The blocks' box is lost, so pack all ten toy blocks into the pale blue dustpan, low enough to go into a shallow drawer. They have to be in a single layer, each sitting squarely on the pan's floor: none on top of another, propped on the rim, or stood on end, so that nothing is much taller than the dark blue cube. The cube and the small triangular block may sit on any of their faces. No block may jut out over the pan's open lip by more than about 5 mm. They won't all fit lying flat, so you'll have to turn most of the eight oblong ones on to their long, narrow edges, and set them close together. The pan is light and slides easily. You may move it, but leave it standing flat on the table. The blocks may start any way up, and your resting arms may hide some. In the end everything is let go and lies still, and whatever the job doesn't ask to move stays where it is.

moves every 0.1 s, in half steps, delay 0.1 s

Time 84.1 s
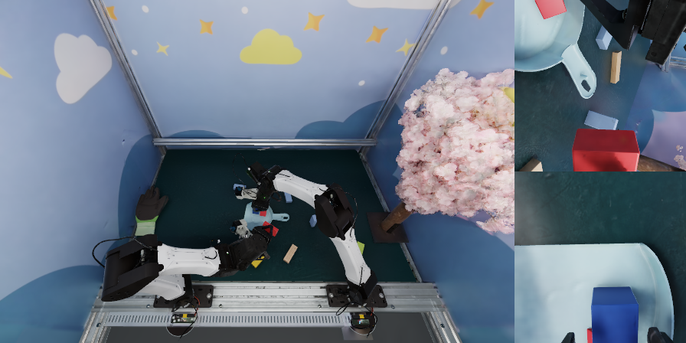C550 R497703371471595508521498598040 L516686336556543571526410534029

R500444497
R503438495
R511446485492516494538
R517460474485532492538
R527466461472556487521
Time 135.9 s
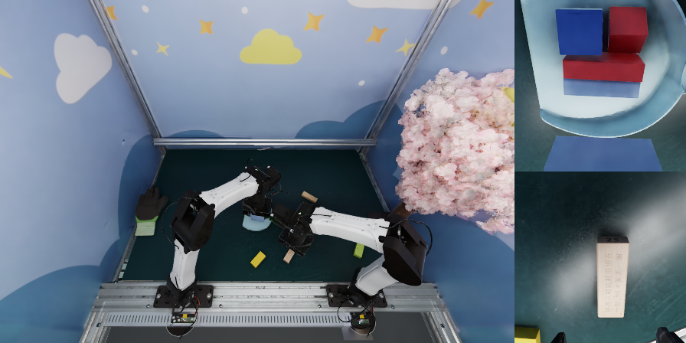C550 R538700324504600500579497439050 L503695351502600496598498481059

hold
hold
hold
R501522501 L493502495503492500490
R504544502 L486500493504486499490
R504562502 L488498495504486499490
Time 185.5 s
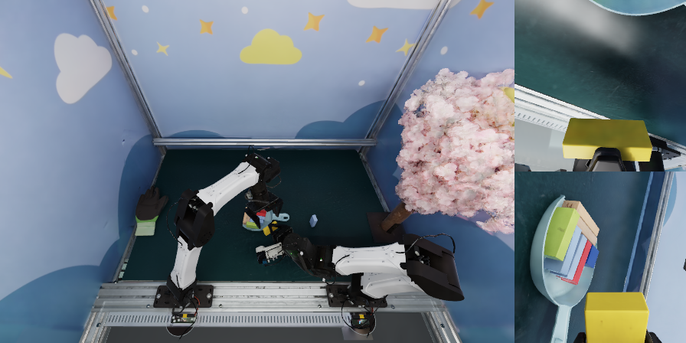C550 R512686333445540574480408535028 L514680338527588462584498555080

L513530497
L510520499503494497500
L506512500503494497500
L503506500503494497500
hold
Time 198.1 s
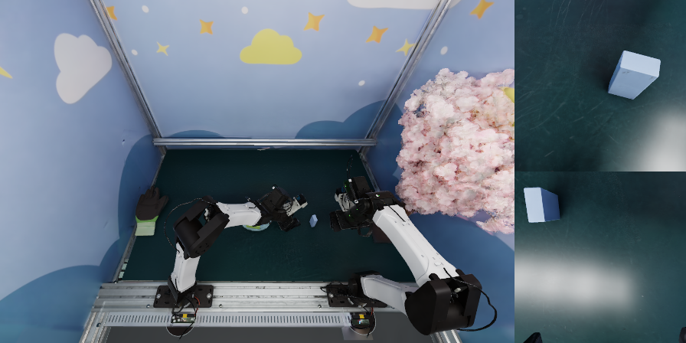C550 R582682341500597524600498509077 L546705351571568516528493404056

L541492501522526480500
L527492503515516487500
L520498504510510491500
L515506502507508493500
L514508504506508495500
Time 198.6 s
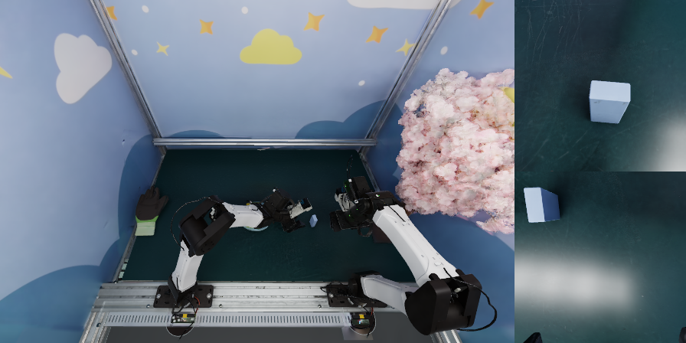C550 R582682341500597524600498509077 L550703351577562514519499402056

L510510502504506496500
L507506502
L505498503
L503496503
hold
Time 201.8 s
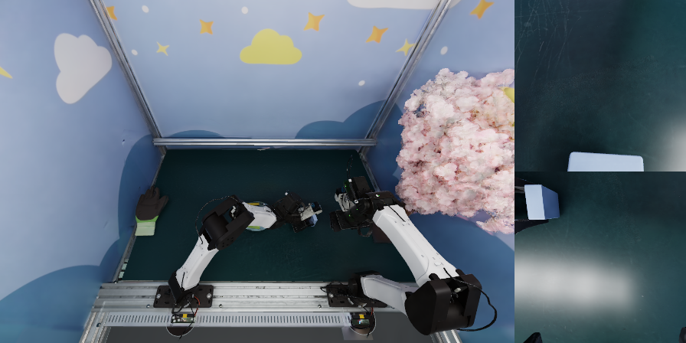C550 R582682341500597524600498509077 L563712353578561513515501401028

L500500500500500500492
L500500500500500500492
L500478500
L499456499
L499424499
L499390499
L478384493515498508490
L460390488529494517490
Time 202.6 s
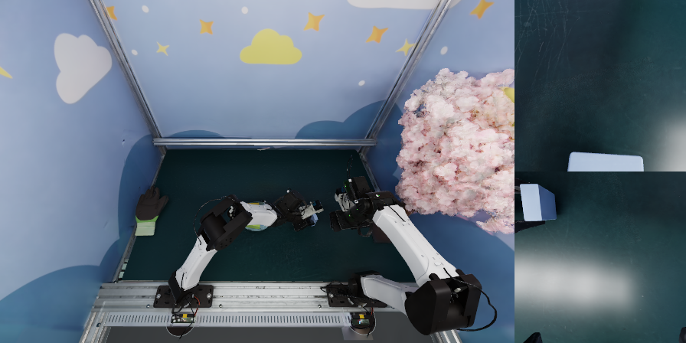C550 R582682341500597524600498509077 L562706353576563513516500401028

R518478487494508508500 L426414474547490538490
R536458471489516515500 L399442464559486557490
R528426456474532525500 L376466460566482572490
R503406444462540536500 L366474469570478577490
R441420448448544538500 L357478480575476578490
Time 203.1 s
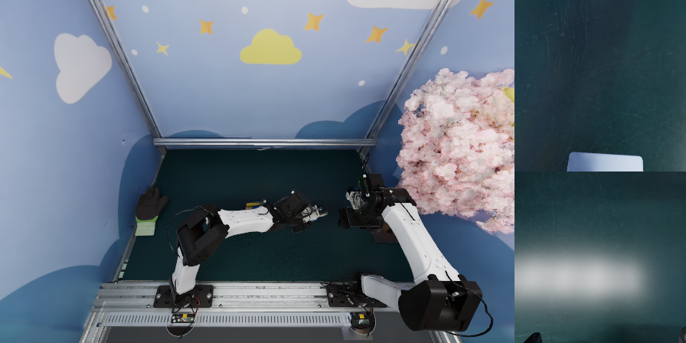C550 R588675339497598519600504495077 L553692346560572535517532407028

R391446449438550536500 L351480485576474580490
R351476461436550527500 L348480488579474580490
R339490474442552519500 L349478489579472580490
R342498493450554510500 L349478489580472579490
R345502506457552503500 L349474489582472577490
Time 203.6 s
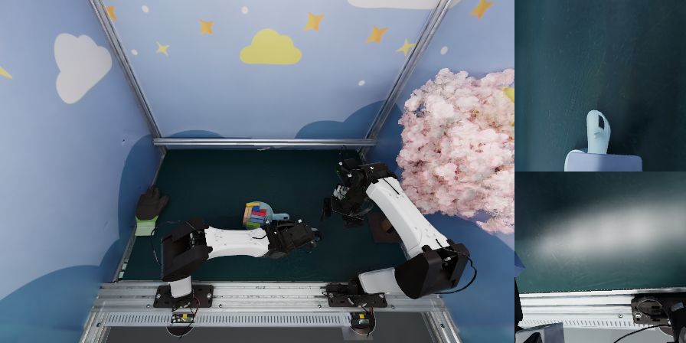C550 R563670336482598488594513470077 L529692338519565574496575435028

R344508517462550499500 L366472493572474567490
R344512523466546498500 L385468497565478555490
R344514529470542497500 L419468505546482534490
R345516530472538495500 L440480508530486524490
R370512525478532496500 L458488507517490517490
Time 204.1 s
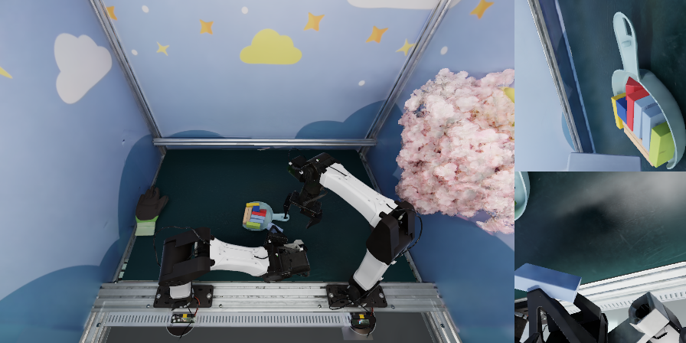C550 R533674341481594472586503450077 L514689336496541591478589460028

R396512515479526494500 L468492507511494512490
R445502504483520496500 L473494505509496510490
R476496497489514496500 L476494506508496509490
R498494489490510495500 L477496504507498507490
R501492489492506497500 L483496502504498504490
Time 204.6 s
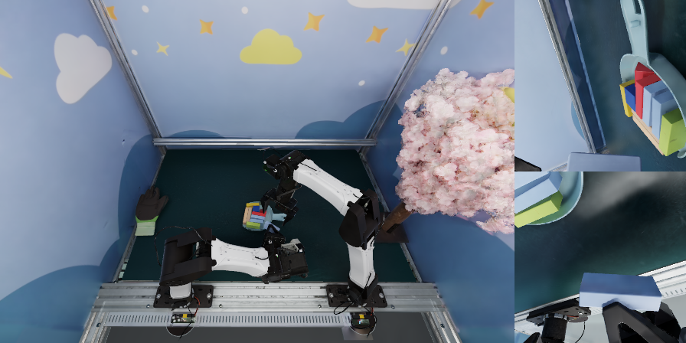C550 R519677344479593469581499441077 L511688337493536593475589463028

R502492490493504498500 L490496501
R502492490493502498500 L499492501
R502496493 L500492500
R500498494 L500494500
R502502496 L501494499
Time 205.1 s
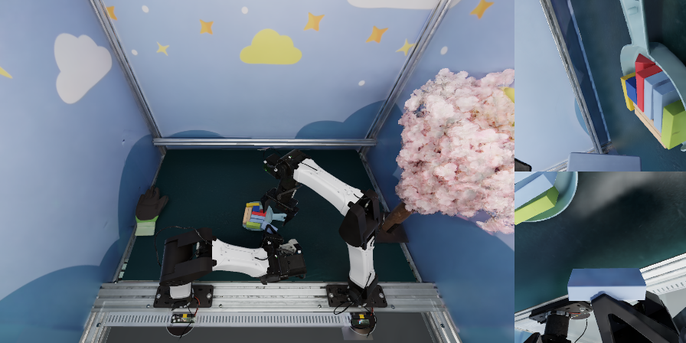C550 R520676343479592467580497440077 L510688337492535593473589464028

R500504497 L500494500
L501498499
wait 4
R490514495500498503500
R481528490
R478540487
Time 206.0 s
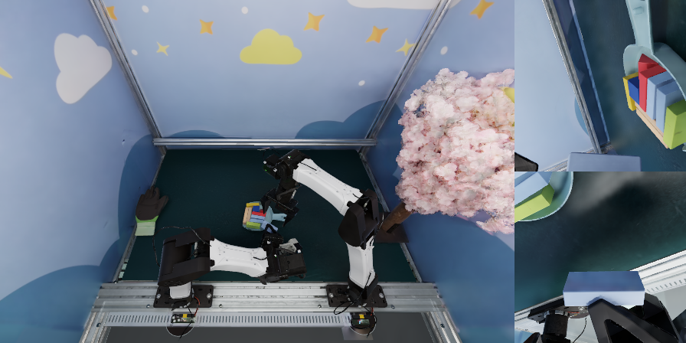C550 R519677342479592465580496440077 L510688337492535593474590464028

R480544486
R483536493
R487528498
R489514502505502506500
R492508499504500504500
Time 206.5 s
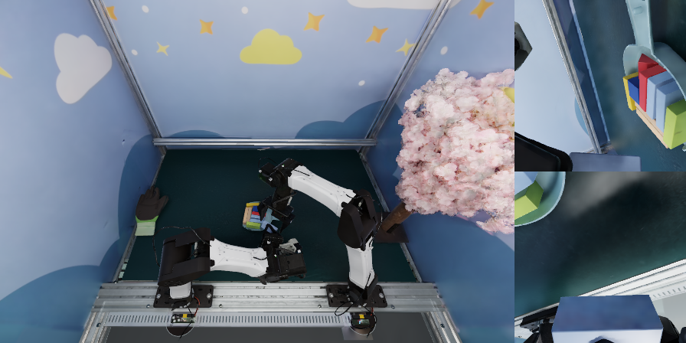C550 R517685339480591464580494441077 L510688337492535593474590464028

R494502500504500504500
R496500498
hold
hold
hold
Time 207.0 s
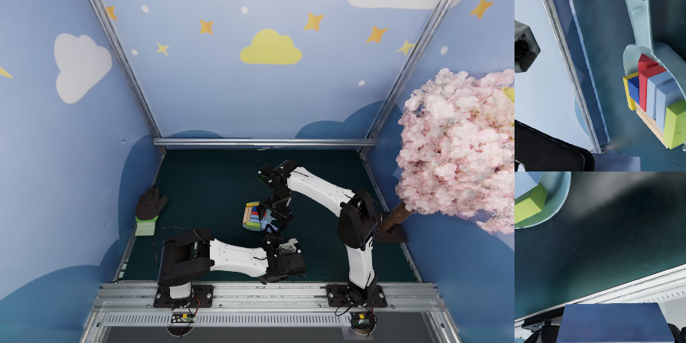C550 R516685340480591465581495441077 L510688337492535593474590464028

R500496497
R500494497
R500492500
R500490500
R500490500
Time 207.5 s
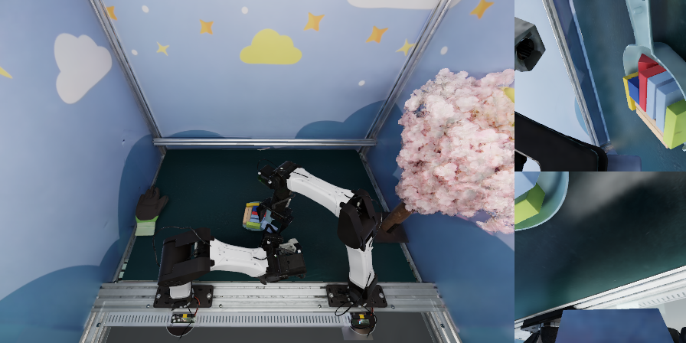C550 R516686339479591464581495441077 L510688337492535593474590464028

R500492500
R500496500
hold
hold
hold
R500502500500500500472
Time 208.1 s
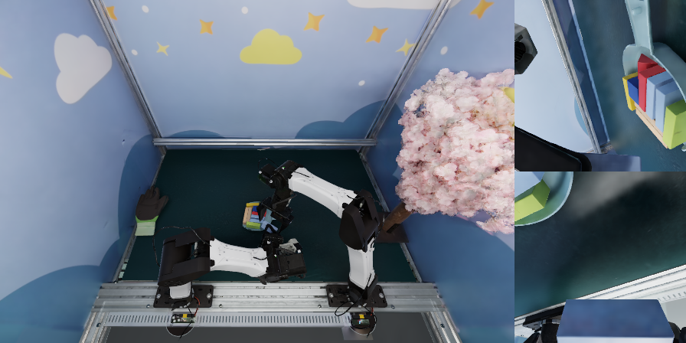C550 R516685339478591466581497441077 L510688337492535593474590464028

R500502500500500500472
R500502500500500500485
R500500500500500500491
R500500500500500500491
R500500500500500500491
L501500501500500500518
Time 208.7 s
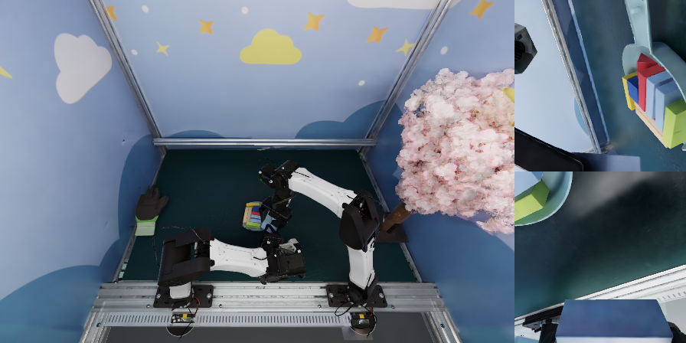C550 R516685339478591465581497441059 L510688337492535593474589464028

L501500501500500500518
L501500501500500500513
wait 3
R501502501 L495492488
R502504506 L486486478
R508508512 L474476464
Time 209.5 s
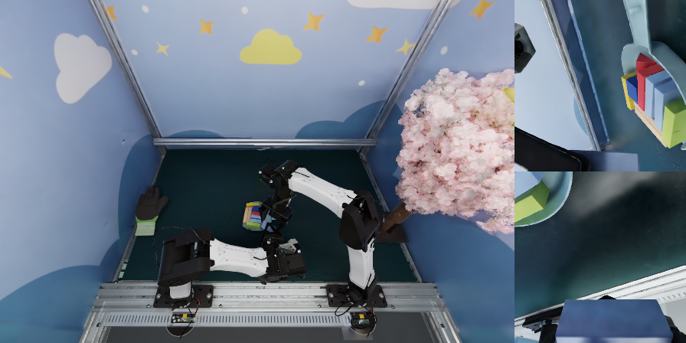C550 R516685339478591465581497441059 L510688336492536593474589463044

R512510516 L464470457
R526510514504482502490 L451466471496488490506
R542510514508464501490 L440468489490478482506
R559508515515438502490 L420472504482462471500
R573506513521420503490 L404476510474454462500
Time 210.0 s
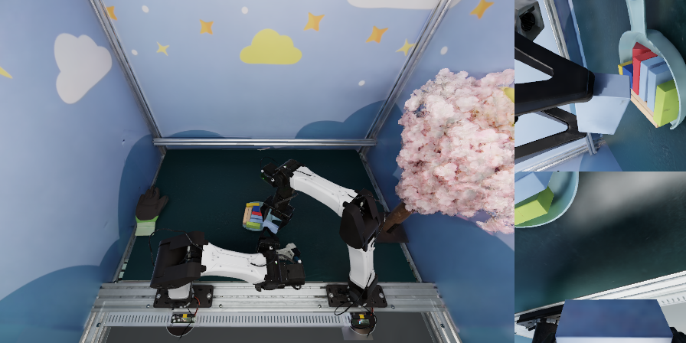C550 R518685341479592466585500448059 L506684330491539592481590460049

R576506516524406503490 L393480512469446456500
R573504519527398503490 L390484509465444454500
R560502522528394505490 L392492505465444454500
R548502527530392503490 L395498502463446455500
R533500535531392505490 L397504498463446455500
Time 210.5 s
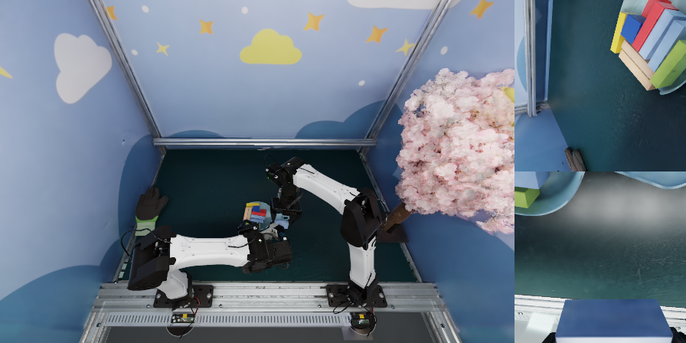C550 R526686345491595471600509499059 L490680334479559578524581446049

R520500541531392505490 L397510495462448457500
R504500550531394505490 L397520492460450458500
R490506552531392505490 L400526490457450458500
R471516558528392505490 L406528487457452458500
R459526563528392502490 L412530485457454455500
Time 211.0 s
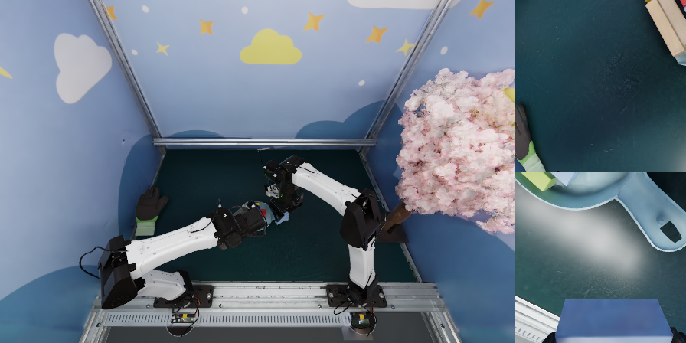C550 R524684351498599488577509564059 L470678337477581554570552451049

R445532570528394502490 L416534483457458455500
R438532571530394503490 L420536482457460455500
R451538559523420501490 L429538483458464452500
R469544543516446500490 L437538483461466449500
R487544530509470498490 L454536482466474455500
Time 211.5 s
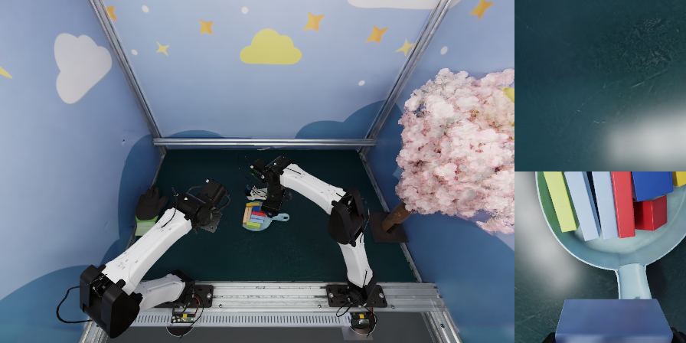C550 R513687358497600501536500593059 L453680340487594531594522474049

R494544524506484498490 L471530480471484461500
R500540516503490495490 L497524479479498473500
R501532513502494493490 L510522478484506482500
R501524513500496494490 L513516478488508489500
R502522511500496494490 L508514479489506494500
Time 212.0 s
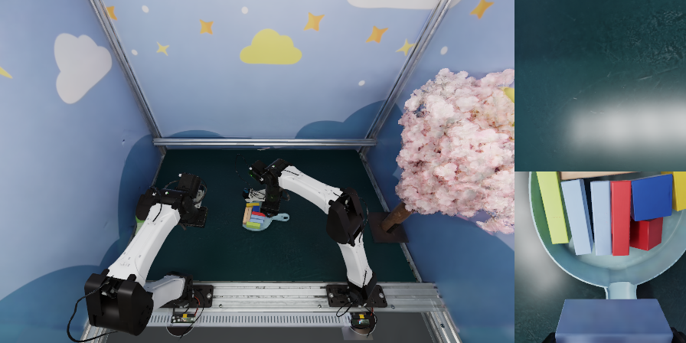C550 R512690359495600504527498596059 L447683340501598521599502485049

R501522510500496494490 L504514480490504495500
R501524510500498494490 L501514480489502496500
R501520510 L501514483490502498500
R501512507 L499510487493502498500
R500502506 L501508492
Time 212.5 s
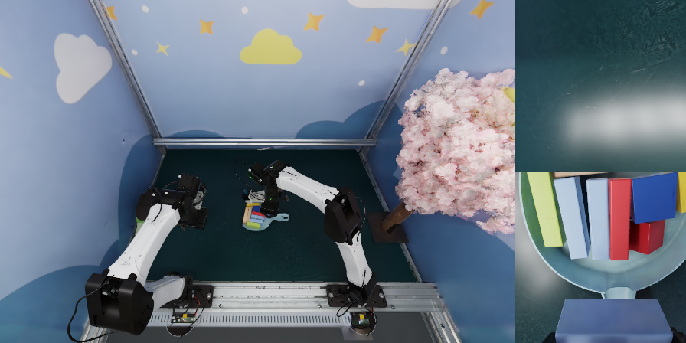C550 R512693360498600503526498596059 L448684338503598518599500484049

R498494504 L500504497
R500494503
R499494501
R499496501
R499496501
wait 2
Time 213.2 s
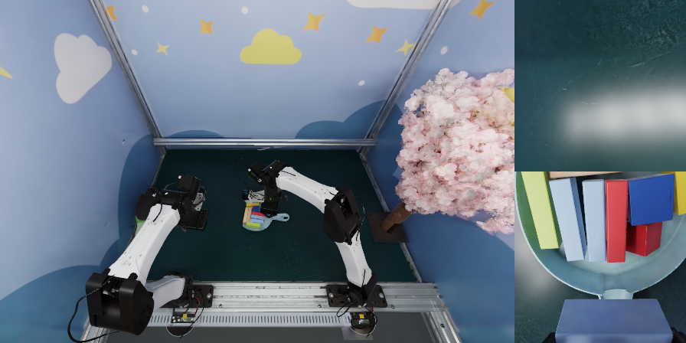C550 R512693361498600504526497597059 L448684337504599516599499484049

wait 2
R501516499
R503532500497500503490
R504544499
R506550495
R500544497
R497540500
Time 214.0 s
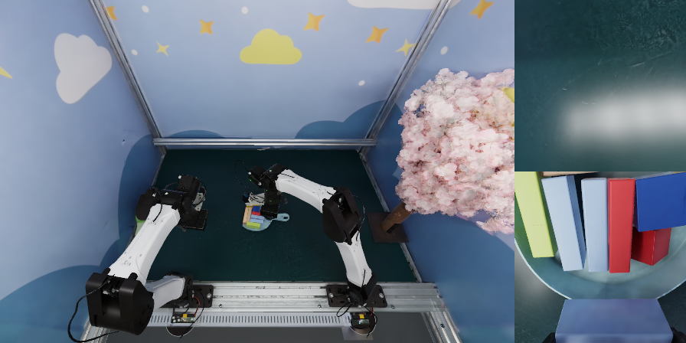C550 R512699360498600503525497597059 L448684337504599516599499484049

R490536501
R487540498
R489542496
R490544495
R495540494
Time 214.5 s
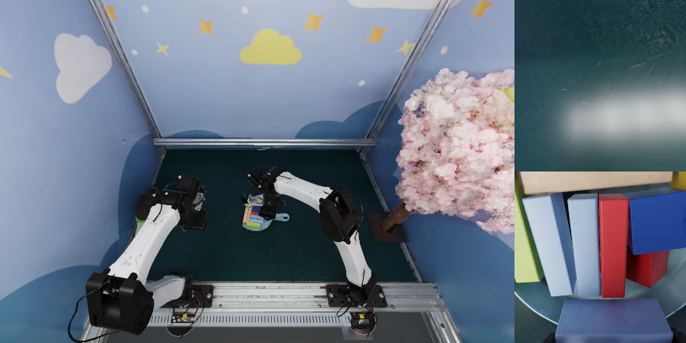C550 R510703362496600505526496597059 L448684337504599517599499484049

R496536493
R499530490
R499532490
R501532489494502500490
R501532489493500498490
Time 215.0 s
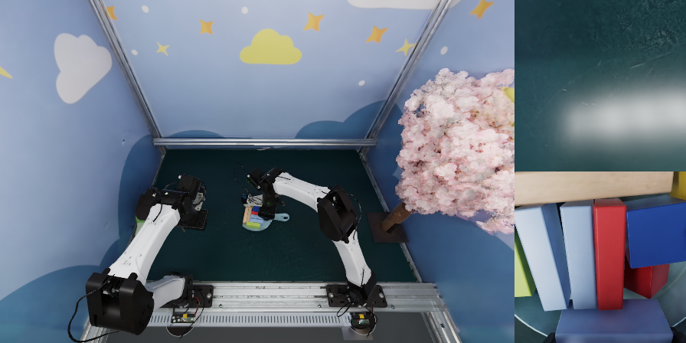C550 R510704363496600506526496597059 L448684337504599517599499483049

R502532487493500498490
R504532486493502498490
R504532486493502498490
R504532486493502498490
R505530485492500497490
R505530485492500497490
R508516485492500497490
R510500484492500497490
R511480485493500495490
R514458485495502497490
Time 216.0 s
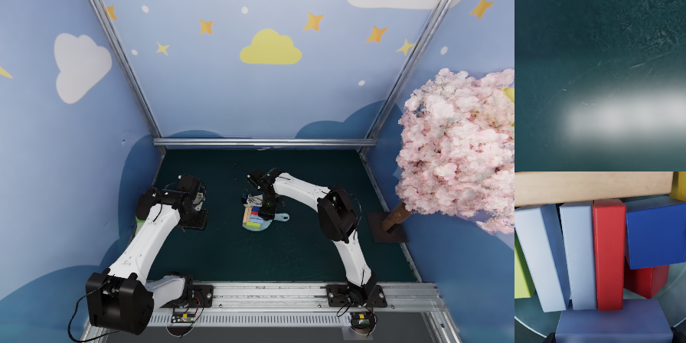C550 R510704363496600506526496597059 L448684337504599517599499483049

R514442485495502497490
R513430488
R512436489
R511444488
R511456488
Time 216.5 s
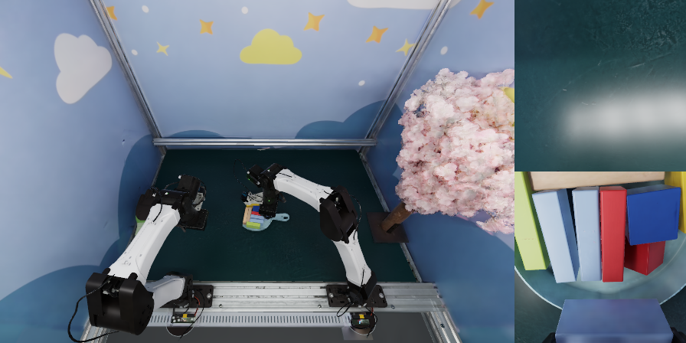C550 R511698362498600503525497597059 L448684337504599517599499483049

R508460491
R505464493
R502464496
R500464497
R499466499504500504490
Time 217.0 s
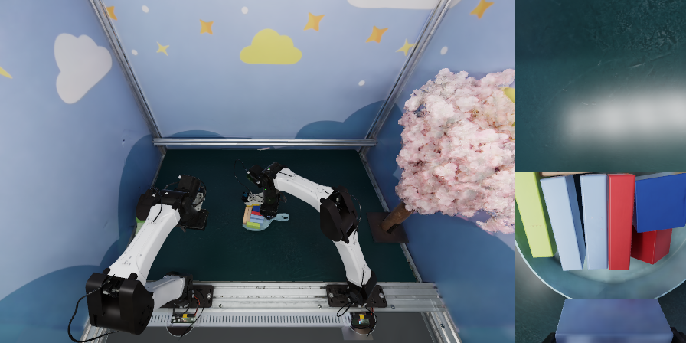C550 R512697361500600502525498597059 L448684337504599517599499483049

R499472499
R499486499
hold
R501508499
R500508500
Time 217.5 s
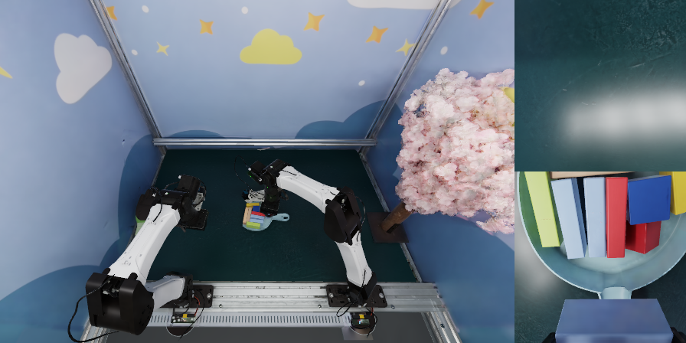C550 R512692361497600504526497597059 L448684337504599517599499483049

R500508500
R500508500
R500508500
R500508500
R500508500
R500506500
R500506500
R500506500
R500506500
R500506500
R500506500
R500506500
R500506500
R500506500
R501524501
R501542501499498501490
R503550500
R501546501
R495532507
R494524508
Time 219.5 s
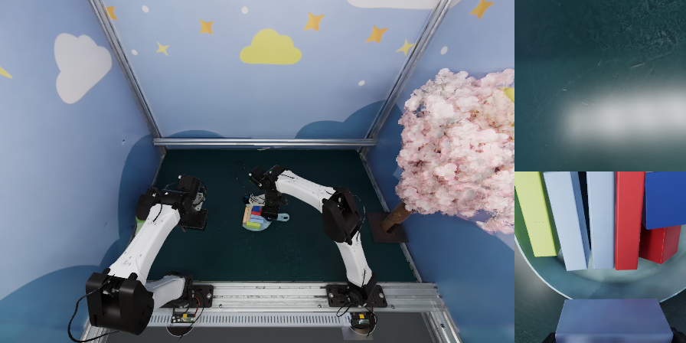C550 R513700359498600502526498597059 L448684337504599517599499483049

R495516507
R498514504
R500512503
R501512501
R501514501
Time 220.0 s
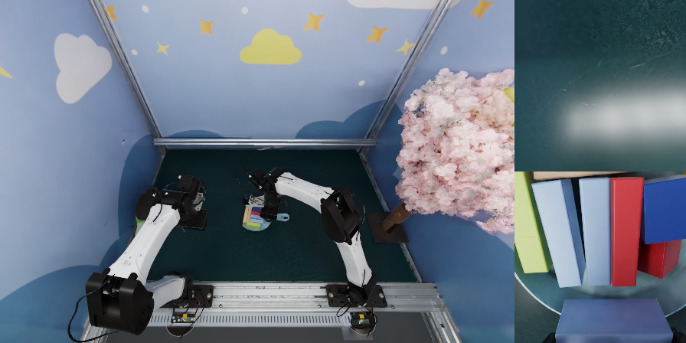C550 R512702360497600504526497597059 L448684337504599517599499483049

R501516501
R500516500
R497516500
R497516500
R494518500
